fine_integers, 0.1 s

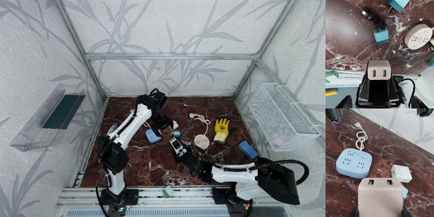R 240 -4 134, 86 41 -31, 50 -82 29, 40. L 275 47 218, -16 -45 -88, 54 -79 30, 64. Camera -80 77 864, 63 -1 -78, -1 -100 1
24017,-419,13435,-23031,-9149,-17896,3958,27525,4703,21797,26125,7253,-3877,6389

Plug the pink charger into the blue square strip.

24561,1035,15522,-21206,-9524,-18793,2700,27273,4525,21798,26041,7336,-4256,6392
